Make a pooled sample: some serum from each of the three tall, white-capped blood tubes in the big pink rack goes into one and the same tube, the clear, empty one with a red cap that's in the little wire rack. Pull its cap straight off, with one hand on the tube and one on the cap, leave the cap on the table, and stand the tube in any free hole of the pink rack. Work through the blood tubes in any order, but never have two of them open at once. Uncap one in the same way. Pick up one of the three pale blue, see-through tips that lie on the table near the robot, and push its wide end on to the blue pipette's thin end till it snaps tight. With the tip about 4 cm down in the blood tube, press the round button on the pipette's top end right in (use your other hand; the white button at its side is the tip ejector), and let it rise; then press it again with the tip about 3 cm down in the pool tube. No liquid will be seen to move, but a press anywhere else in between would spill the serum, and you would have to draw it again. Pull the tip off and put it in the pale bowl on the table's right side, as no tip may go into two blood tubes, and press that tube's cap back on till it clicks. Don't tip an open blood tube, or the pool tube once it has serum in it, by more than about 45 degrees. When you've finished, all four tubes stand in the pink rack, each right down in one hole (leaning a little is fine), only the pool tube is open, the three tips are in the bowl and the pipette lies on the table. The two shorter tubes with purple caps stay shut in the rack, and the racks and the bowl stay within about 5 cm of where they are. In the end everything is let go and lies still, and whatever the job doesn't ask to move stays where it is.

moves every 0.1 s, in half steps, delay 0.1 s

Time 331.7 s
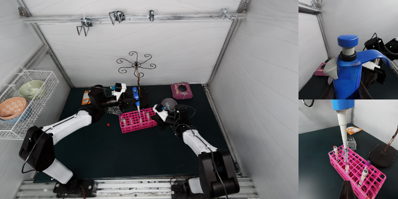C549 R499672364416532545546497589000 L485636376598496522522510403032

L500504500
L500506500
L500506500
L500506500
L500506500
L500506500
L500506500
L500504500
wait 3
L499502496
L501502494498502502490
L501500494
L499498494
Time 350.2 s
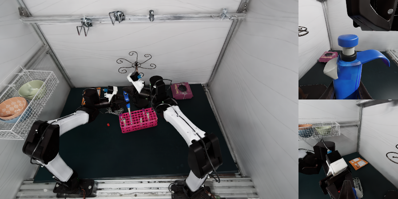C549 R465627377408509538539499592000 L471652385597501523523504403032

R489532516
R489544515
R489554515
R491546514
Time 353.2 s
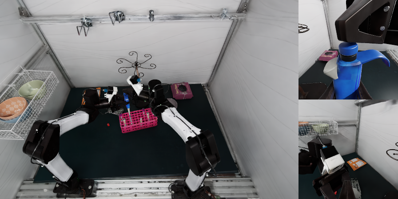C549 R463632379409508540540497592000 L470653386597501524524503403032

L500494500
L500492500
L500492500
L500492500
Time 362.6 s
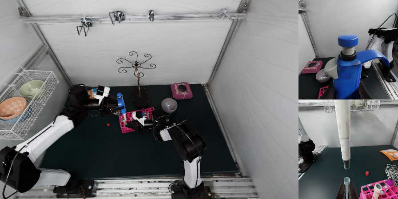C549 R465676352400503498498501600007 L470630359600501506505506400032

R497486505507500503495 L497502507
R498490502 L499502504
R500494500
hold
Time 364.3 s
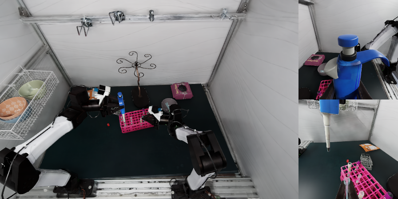C549 R490670362403512522522493597007 L468634362598506516517495402032

R637554532468538474495 L468576474441442522490
R625548544468540472495 L469584476437438523490
R605546567463548469495 L466592482435436523490
R593550579459554467494 L462600483434434526490
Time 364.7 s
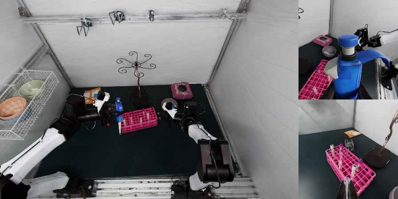C549 R511673370413526542542496591007 L464643357590523538543473414032

R578562593450560465495 L460600484434434526490
R572576604442564465495 L457598480436434525490
R571586608436570464494 L455596478436432525490
R566588605436572464495 L453592477438432525490
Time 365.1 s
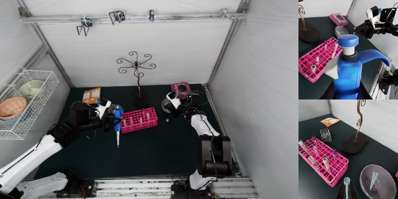C549 R521673385430543557562497578007 L460654353575544550566458438032

R564582604440570465495 L452586475440432524490
R564576604444568466495 L454576476441432522490
R555584589454558473495 L459570478443432522490
R545594571461548479495 L458568476443432522490
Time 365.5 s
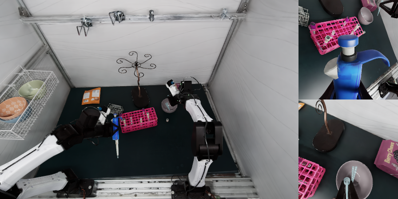C549 R527677409461566564584497554007 L454670347549572549587455480032

R529616535467534486495 L458570474444434524490
R520626516474522493495 L457570470442434524490
R509630504479514496495 L458570465442436524490
R503628505484508499495 L460570461442436524490
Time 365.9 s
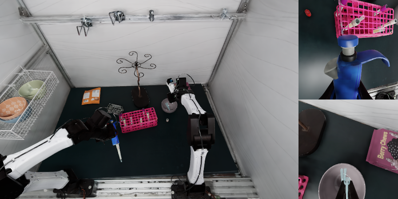C549 R531688418476575562591495541007 L450680343526589537591465521032

R501620504486506501495 L462568463444438524490
R498610502488504500495 L464566464444440524490
R500584500490504502495 L471572469451448520490
R500562500492504502495 L474578475458456516490
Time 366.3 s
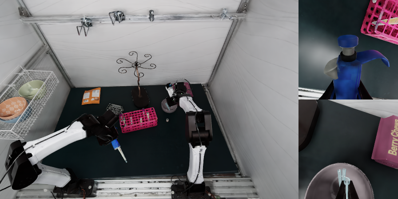C549 R531699419478577559592496540007 L447691340508598516583484553032

R500550498492504502495 L476592474470470512490
R501550494490504502495 L478608474478480511490
R500552492488504500495 L480608473484490509490
R500552490488504500495 L486596480489494506490
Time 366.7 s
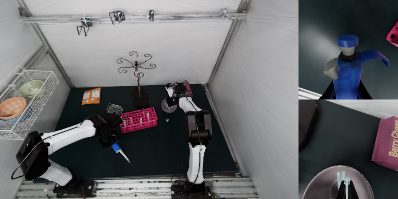C549 R531700420478576561592496539007 L445704338501600503574497567032

R500550490490502500495 L491570487493498504490
R500536490492502502495 L489556488495498503490
R501514496 L489536488495500503490
L484526483493500505490
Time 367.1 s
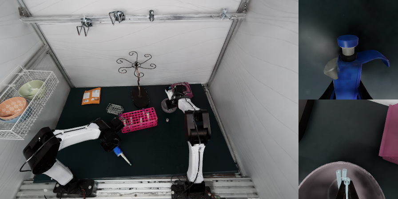C549 R531706418478580557592498538007 L445714337501600501573499568032

R501492504 L484516481493500505490
R501492504 L482516479491500508490
R500494502 L479516476491500508490
R500494502 L479516476489500508490
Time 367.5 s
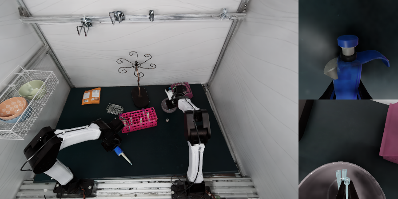C549 R531707418478579557592498538007 L445715338502600503573497568032

R500494502 L479512478491500508490
R500494502 L487506484493500505490
R500494502 L489504488495500505490
R500494502 L492502491
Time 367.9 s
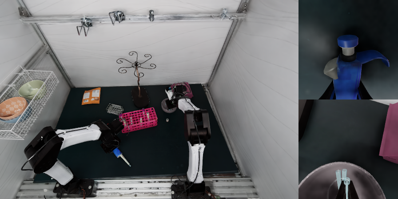C549 R531707418478579557592498538007 L444717336499600500573501568032

R500494502 L495502493
R500494502 L495500497
R500496502
R500496502
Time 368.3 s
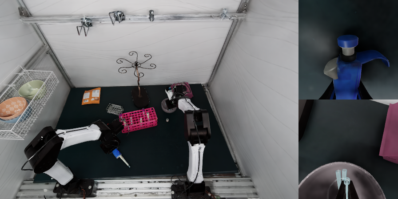C549 R531707418478579557592498538007 L443717335498600498573503568032

R500494502
R500494502
R500496502500500500517 L502500502502500500534
R500496502500500500517 L502500502502500500534
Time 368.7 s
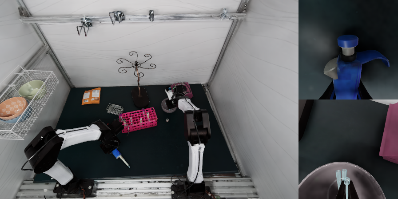C549 R531706418478579557592498538008 L443717335498600498573503568034

R500496500500500500513 L502500502502500500529
hold
R499502496
R501504496
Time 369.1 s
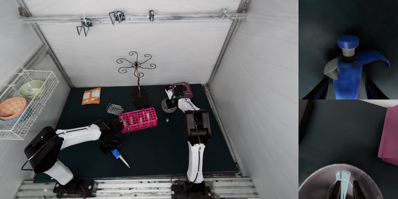C549 R531706419478579557592498538022 L443717335498600498573503569064

R501502496
hold
R499504494 L498500498498500500500
R498506492496498499500 L493500493496500503500
R503486485 L492474491
R506466478 L490448490
R509416486506502501500 L496410501500502502500
R512366498516502501500 L507380513508504498500
R508354480538510505512 L515384524520514498461
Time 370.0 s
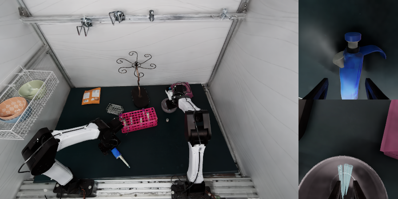C549 R531704416478581554592499538022 L442710335497600498573503569064

R506368460551518508512 L515404524529526502461
R496418411560528514507 L519434523542540506479
R491454396569536517500 L528448529552552506500
R477478396573534520500 L537452542564558504500
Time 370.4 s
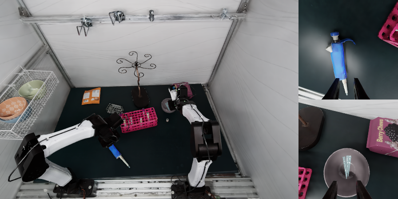C549 R532689407480571568595496532033 L445698339499599510578495562026

R472470410580532521500 L540456549570560502500
R485484444571528518500 L546456554574560502500
R497504464560524514500 L553450559575562499500
R508520488545520511500 L557444562577562497500
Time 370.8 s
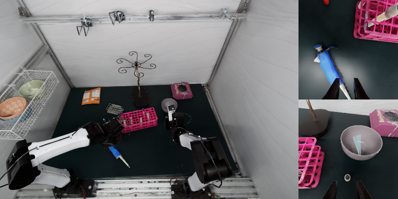C549 R526699383484551584598497520033 L450694343505592540594482529026

R509538494532514506500 L561438561578562494500
R508532498522510506500 L565432560580564494500
R506518501519508504500 L569428558582564494500
R503494504519506504500 L572422555584566491500
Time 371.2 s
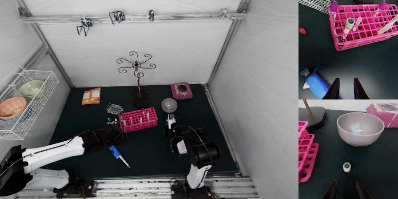C549 R527710380488545588599497515033 L456692349521576561597479493026

R503484504517506503500 L574416553586566491500
R502482502513504502500 L571412549584564489500
R502486502508504500500 L567408550581562488500
R504494497506504501500 L565416550573554485500
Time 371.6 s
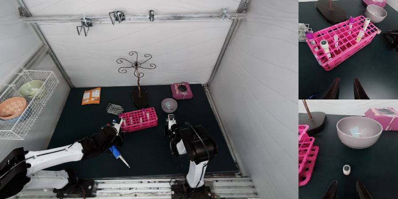C549 R527710381488540591599498514033 L461690354538558571591486462026

R504496497504504499500 L563430549565546487500
R504498497 L565454548549536488500
L564466546538526488500
L563476549530518488500
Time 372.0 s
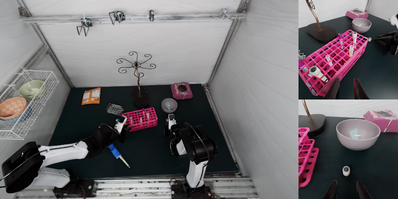C549 R527708381489538592599498513033 L468689362554541573581498441026

R502504498 L564474553526512487500
R500504498 L560464555523508483500
L553458553521506484500
L538450539519506484500
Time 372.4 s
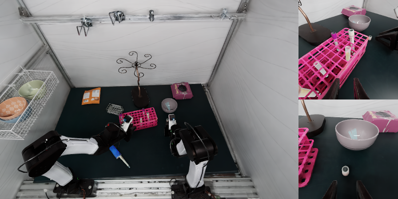C549 R528708381490538592599497512033 L474695367557541572578501438026

L528448527519506484500
L522448518518506486500
L522450516516506487500
L519456515514506489500
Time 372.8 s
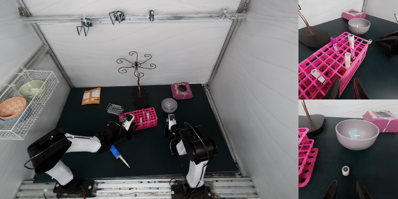C549 R528708381490538592599497512033 L477694370558538572578500438026

L519456515514506489500
L515460513512504489500
L510472510509502492500
L505486505505502497500
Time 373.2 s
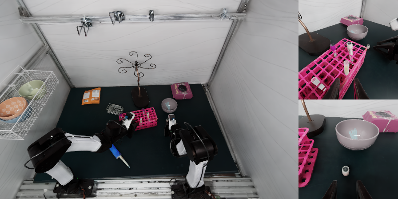C549 R528708381490538592599497512033 L479690371561532573577500436026

L502496502
hold
hold
hold
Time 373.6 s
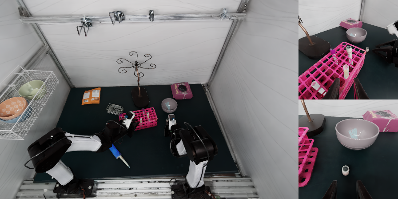C549 R528709381490538592599497512033 L479689372562530573576501435026

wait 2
R495508513 L506518511495498503500
R491516528 L514532520491498506500
R490520543 L522542528489498506500
R488508551507500503500 L520546529487498507500
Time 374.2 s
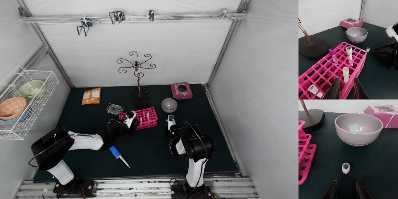C549 R527712381490541591599497512033 L481690373561530573576501435026

R490496551511500504500 L517542523489498506500
R493492546511500504500 L516536519493500504500
R496488531509500502500 L508526509494500501500
R500488520507500503500 L503518504
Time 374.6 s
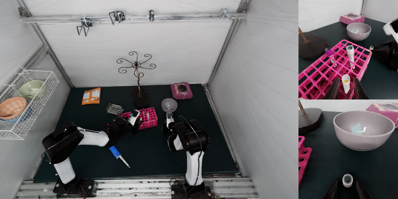C549 R526715388490541591599497512033 L485696378560535572577501436026

R502488512 L500506500
R502488512
R502488512
R502488512
R500490510
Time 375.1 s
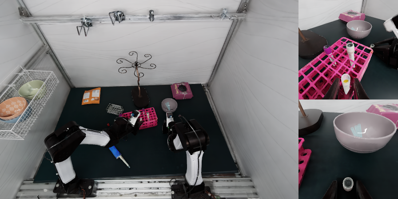C549 R526715389490540591599497512033 L485697378560536572577501436026

R500492508
R501494504
R502496502
R502496502
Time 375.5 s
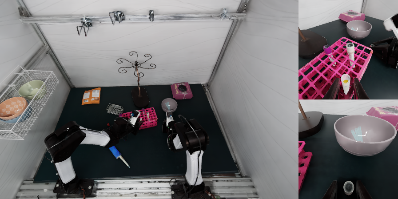C549 R525714390489538592599498513033 L485698378560536572577500436026

hold
hold
hold
R500500500500500498467 L500500500498500502474
R500500500500500498467 L500500500498500502474
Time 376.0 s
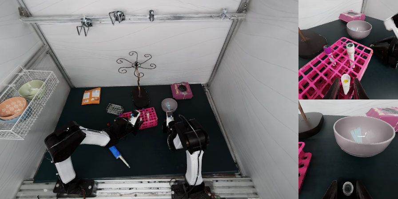C549 R525714390489538592599498512024 L485698379560536572577500436018

R500500500500500498486 L500500500498500502490
R500500500500500500487 L500502498498500502490
R500500500500500500487 L500502498498500502490
hold
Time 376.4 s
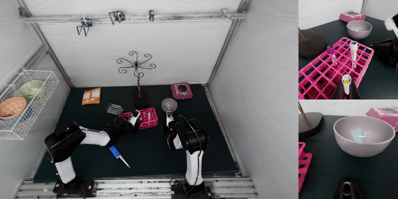C549 R525714390489538592599498512014 L485697379560536572577500436011

hold
R502486489493500497490
R502474481489500496490
R501424473489500496490
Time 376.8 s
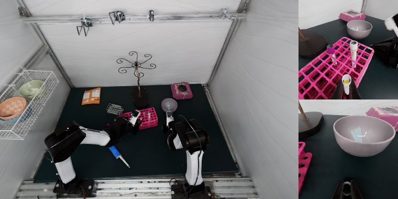C549 R526713389489539591599498512014 L485698379560537571577500436011

R499384465493500497490
R492372459492494500490
R485386456488490502490
R463428458479474506490
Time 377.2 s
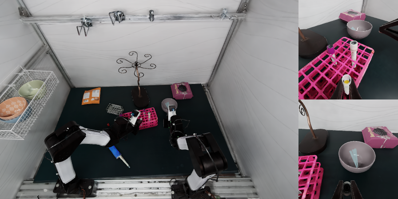C549 R526690387489534594599498512014 L485698379560537571577500436011

R443456458474460511490
R424492458467442517490
R414510456464430524490
R410514457465422527490
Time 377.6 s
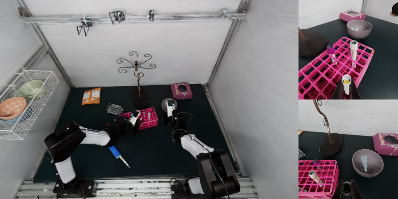C549 R518678383470538587595506530014 L485698379560537571577500436011

R403512456465418529490
R399512455467416529490
R401508455467416531490
R408504459473424530490
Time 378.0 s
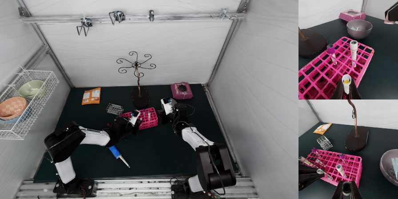C549 R507678379437543564577525559014 L485698379559537571577500436011

R418502466477432527490
R427510472482448520490
R432518477487460515490
R441524479490472510490
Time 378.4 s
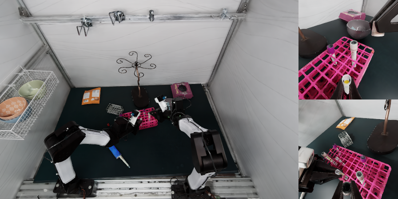C549 R497679378417539540555539574014 L485698379559537571577500436011

R445528482493480505490
R463514489497488505490
R476500493501492504490
R487492495501494504490
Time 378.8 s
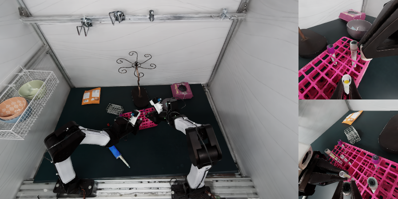C549 R491683376414539532548543576014 L485698379559537571577500436011

R489492494501494504490
R488494492498494502490
R488494492498494502490
R490496492
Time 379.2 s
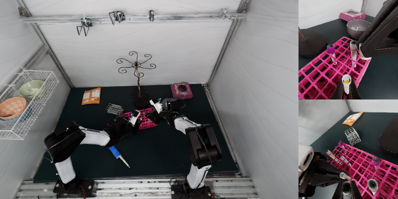C549 R491683376413538532547543577014 L485698379559537571577500436011

R493500493
R497504495
R499504496
R500504498
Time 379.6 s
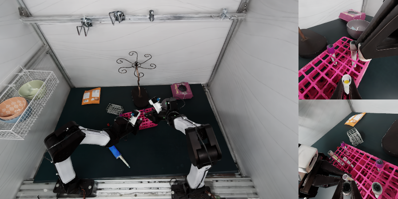C549 R490682376412537530545543578014 L485698379559537571577500436011

R500504498
hold
hold
hold
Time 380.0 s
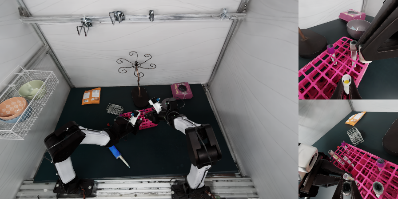C549 R490682375412538529545544578014 L485698379559537571577500436011

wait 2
R488502502500498500490
R476504505500496500490
R465506507500492500490
R461506510502492500490
R471510510500494500490
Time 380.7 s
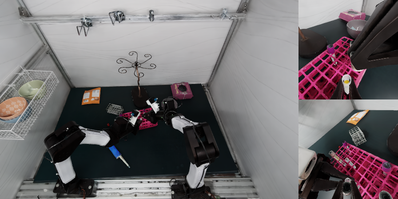C549 R486683376411538526542545579014 L485698379559537571577500436011

R485514505
R497510505
R501504504
R501498504
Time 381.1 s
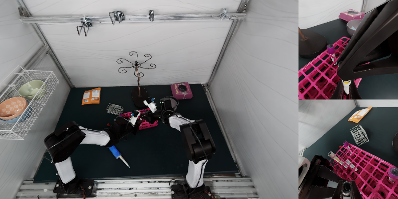C549 R483685376411539523540546579014 L485698379559537571577500436011

R501498504
R501498504
R501498504
hold
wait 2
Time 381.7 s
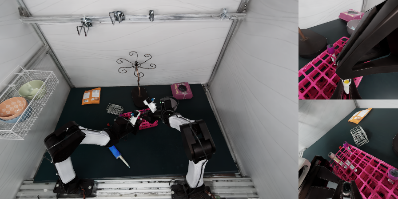C549 R483685376411538524540545580014 L485698379559537571577500436011

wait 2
R502504500
R502504500
R502512500496500499490
R504520497493500497490
R504526497491502498490
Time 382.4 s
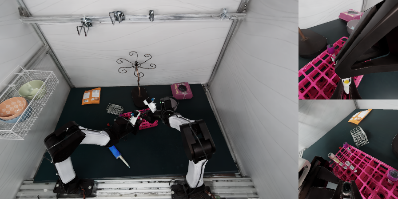C549 R483685377411538524540545580014 L485698379559537571577500436011

R505526497491502498490
R504520489493500497490
R502516479493500497490
R500516471493498497490
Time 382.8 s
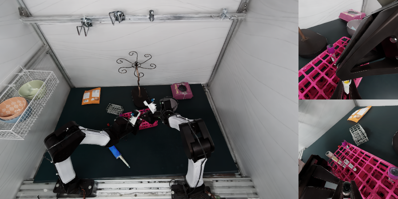C549 R483687377411538523540546579014 L485698379559537571577500436011

R499516464491498498490
R494516460491496496490
R487516458489494494490
R483516455489490494490
